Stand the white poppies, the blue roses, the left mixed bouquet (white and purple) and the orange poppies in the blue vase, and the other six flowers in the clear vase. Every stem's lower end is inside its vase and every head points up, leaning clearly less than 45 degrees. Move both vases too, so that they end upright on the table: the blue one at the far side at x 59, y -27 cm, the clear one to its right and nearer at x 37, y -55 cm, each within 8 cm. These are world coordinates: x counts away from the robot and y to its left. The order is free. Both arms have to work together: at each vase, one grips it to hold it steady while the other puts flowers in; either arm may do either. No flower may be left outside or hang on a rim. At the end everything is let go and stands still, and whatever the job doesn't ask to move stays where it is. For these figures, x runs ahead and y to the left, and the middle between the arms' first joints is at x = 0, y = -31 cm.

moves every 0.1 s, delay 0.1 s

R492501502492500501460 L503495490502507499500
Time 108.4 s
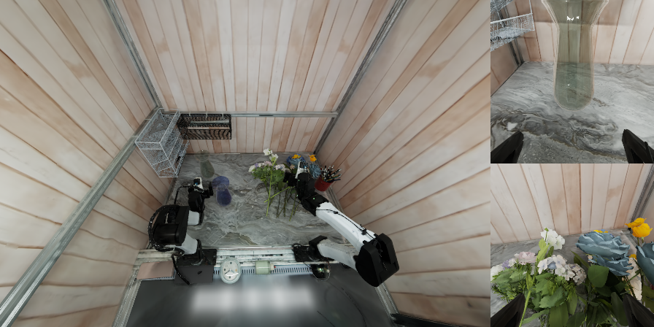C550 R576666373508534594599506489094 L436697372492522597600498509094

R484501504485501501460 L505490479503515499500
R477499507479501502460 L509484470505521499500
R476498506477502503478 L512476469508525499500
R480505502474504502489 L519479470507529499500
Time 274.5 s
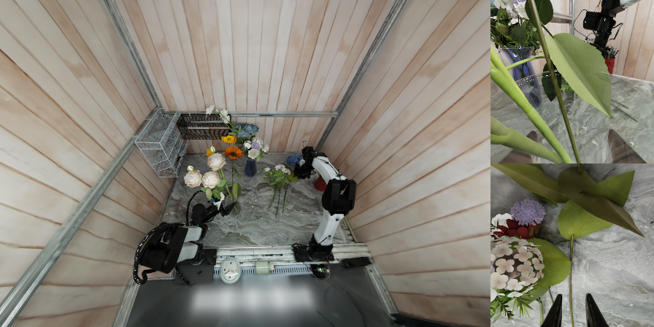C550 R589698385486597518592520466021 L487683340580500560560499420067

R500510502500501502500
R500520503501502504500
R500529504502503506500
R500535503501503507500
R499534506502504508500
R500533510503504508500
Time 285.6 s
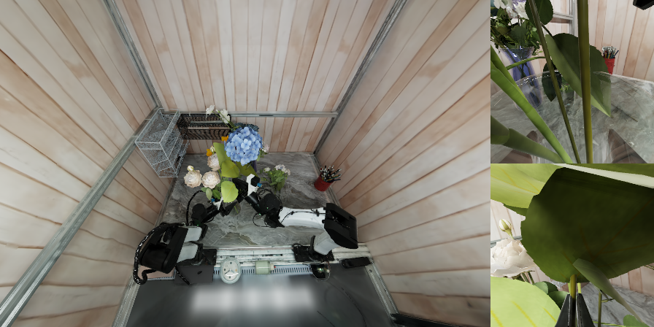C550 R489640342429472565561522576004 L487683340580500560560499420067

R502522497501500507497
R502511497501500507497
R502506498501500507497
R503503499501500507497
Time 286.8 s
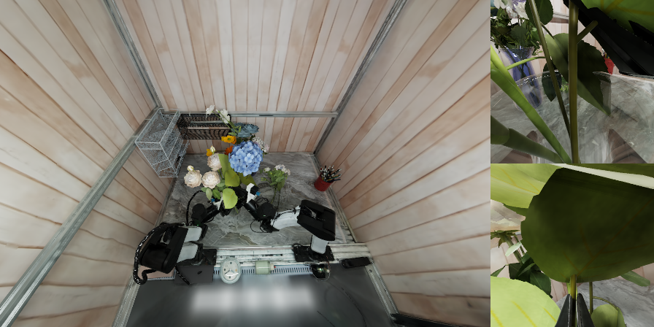C550 R489656342432468566560526576004 L487683340580500560560499420067

R500503499
hold
hold
hold
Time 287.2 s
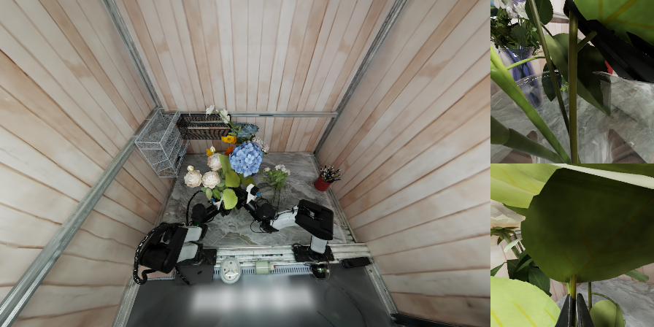C550 R489657342432467566560527575004 L487683340580500560560499420067

hold
hold
hold
hold
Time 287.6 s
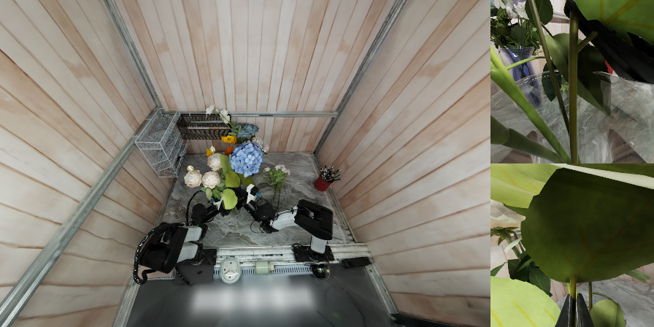C550 R489657342432467565560527576004 L487683340580500560560499420067

hold
hold
R500500500499500500525
R500500501499500500525
R500500500499500500517
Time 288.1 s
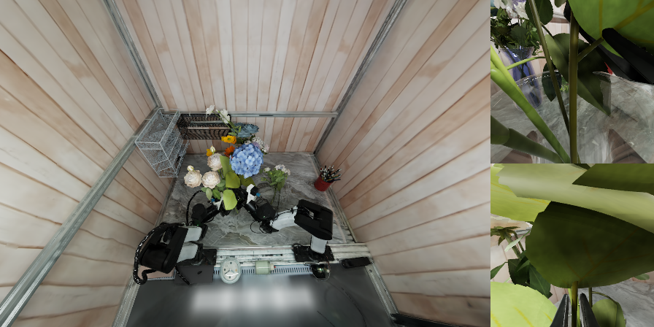C550 R489657342432467566560527575018 L487683340580500560560499420067

hold
hold
hold
hold
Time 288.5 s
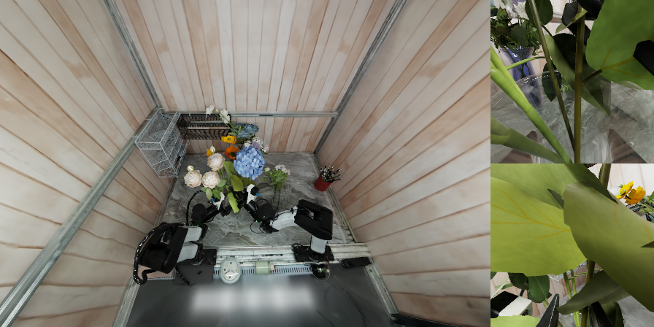C550 R489657342432467566560528575027 L487683340580500560560499420067

hold
R521499484494500493500
R542498467488500487500
R562494457482502483500
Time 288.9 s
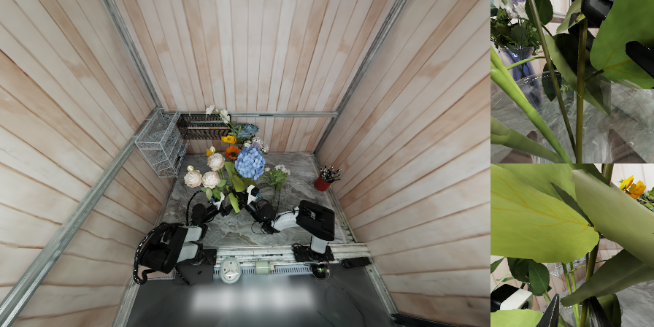C550 R492659339430473567561527575027 L487683340580500560560499420067

R568489460479504483500
R568511480473511480500
R567541497466516472500
R563564514462521468500
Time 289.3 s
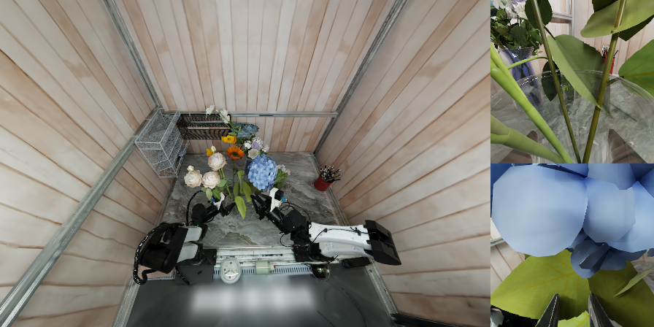C550 R515646326430487571563537568027 L487683340580500560560500420067

R564563521460524470500
R567554525461527474500
R568548526463529478500
R557551523464528480500
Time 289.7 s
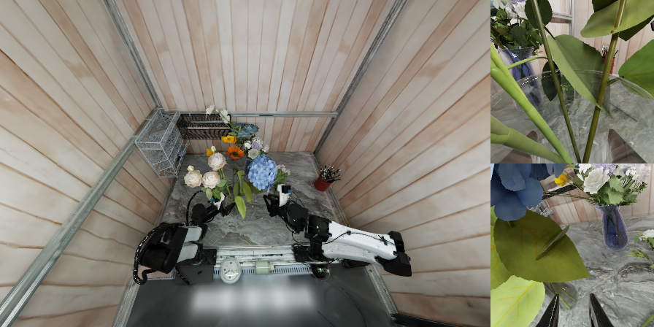C550 R532659332449530581584539538027 L487683340580500560560500420067

R548552521464527482500
R535553519465526485500
R525552518465525487500
R515553518466525488500
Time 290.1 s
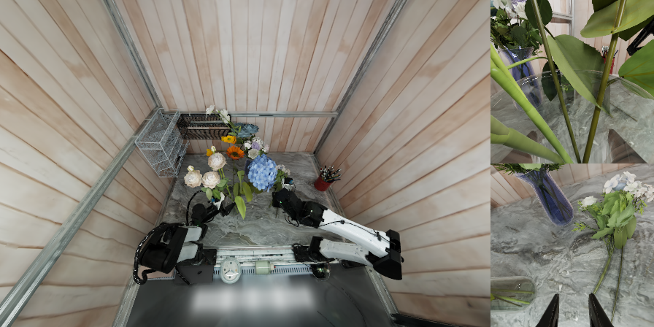C550 R545675342483565574596528498027 L487683340580500560560500420067

R510547519468526490500
R506547520469527490500
R506548518470528490500
R508531509479520493500
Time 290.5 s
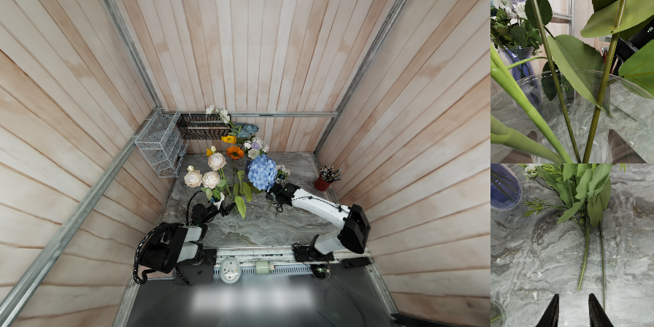C550 R546692350510587549594508467027 L487683340580500560560500420067

R509514499488512496500
R510499493494506499500
R507493496497503499500
R505492499
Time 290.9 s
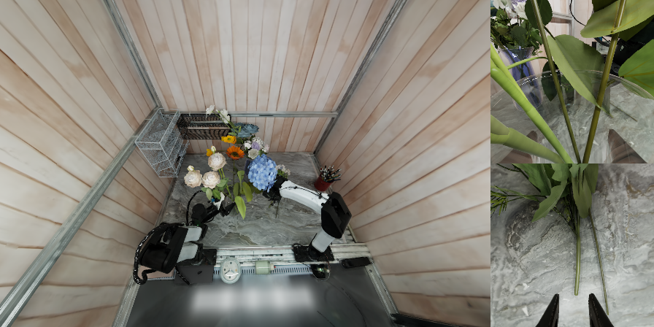C550 R547700352519592535589499455027 L487683340580500560560500420067

R504492500
R504494500
R504497500
R503498500
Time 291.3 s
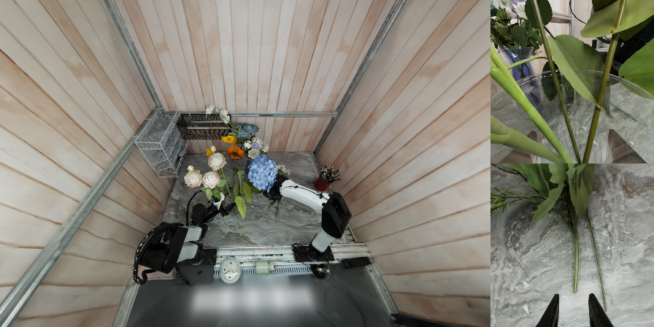C550 R547698352520592534589498454027 L487683340580500560560500420067

hold
hold
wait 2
R503513506
R506526511
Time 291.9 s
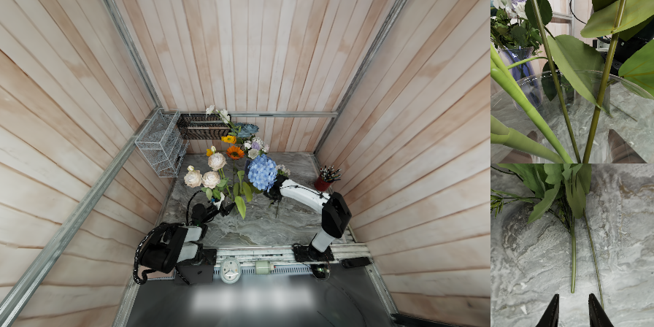C550 R548698352520592533588498453027 L487683340580500560560500420067

R508532511
R508541512
R505543514
R504545514
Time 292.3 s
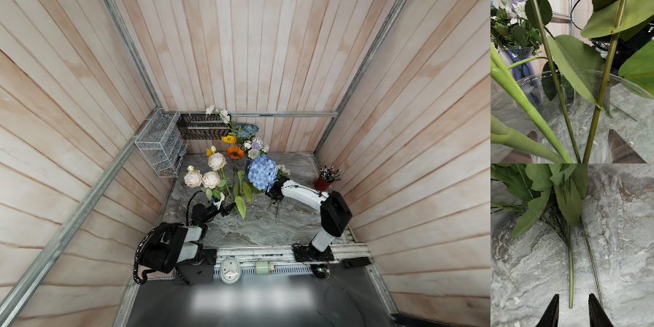C550 R552705355520592534587499451027 L487683340580500560560500420067

R501535510
R500530508
R500527507
R502529505
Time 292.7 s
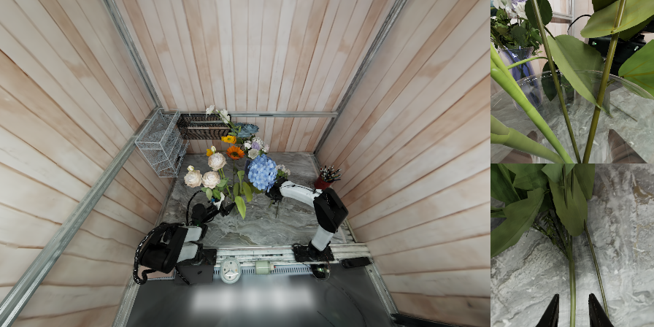C550 R552712358520592535587500451027 L487683340580500560560500420067

R503529503
R503527502
R503524501
R503524501
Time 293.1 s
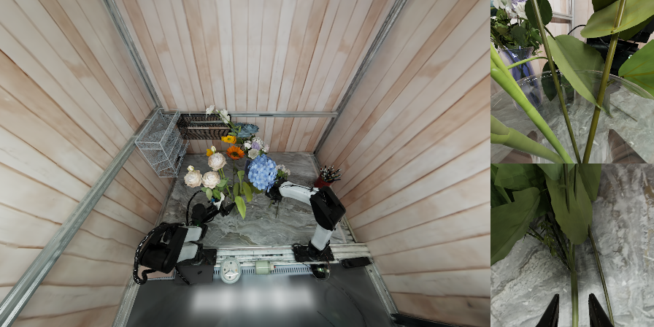C550 R553716360519592535587500452027 L487683340580500560560500420067

R503524500498498499500
R503524499497499498500
R503522498497499498500
R503519498497498498500
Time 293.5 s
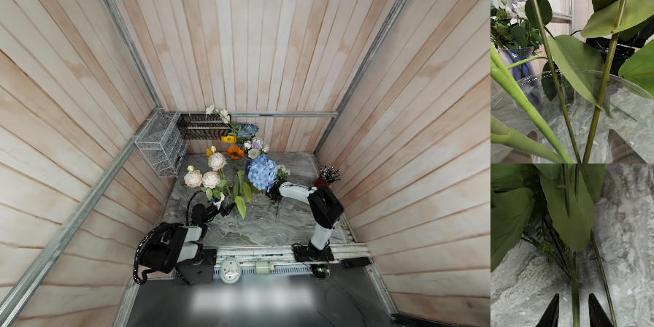C550 R554719362519592535587501451027 L487683340580500560560500420067

R502516497498498498500
R502515496498498498500
R503515495497498498500
R503515495497498498500
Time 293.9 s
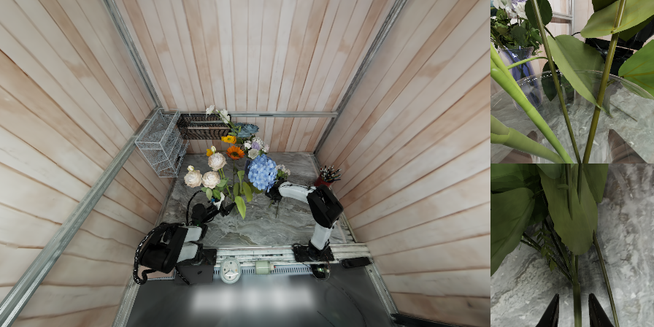C550 R553720362519591536587501451027 L487683340580500560560500420067

R502513495497499498500
R501508497
R500503499
hold
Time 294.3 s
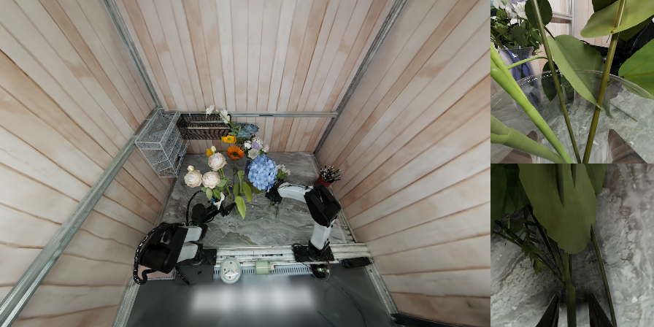C550 R554723361520592534588498452027 L487683340580500560560500420067

hold
hold
hold
R500500499500500500472
R500500500500500500472
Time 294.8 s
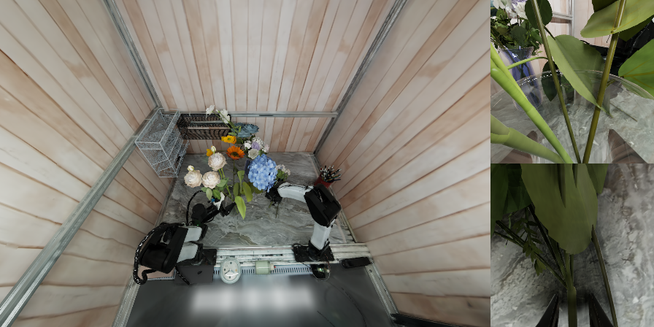C550 R554723361520592534588498452018 L487683340580500560560500420067

R500500500500500500490
R501500500500500500493
R501500500500500500493
R500500500500500500493
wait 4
R501478499
R501457500
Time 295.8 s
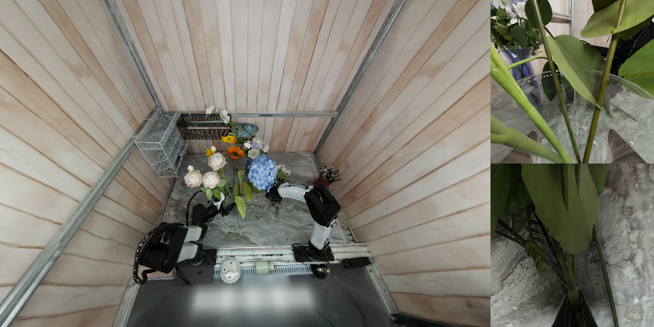C550 R554723361520592534588498453008 L487683340580500560560500420067

R502437502
R503422504
R520428511505499503493
R538442514504498504493
